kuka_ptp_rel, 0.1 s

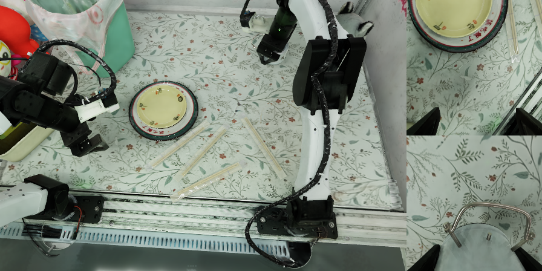R joints 6 137 131 -76 -3 -58, 498 -242 99, 17 6 -98, 89 -43 13, 83. L joints -17 58 47 -65 13 38, 171 214 133, 17 -28 -94, -84 -54 1, 91. Camera -98 -76 717, 43 3 -90, 6 -100 -1

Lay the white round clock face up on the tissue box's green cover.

R: GRIP(70.0)
L: GRIP(91.2)
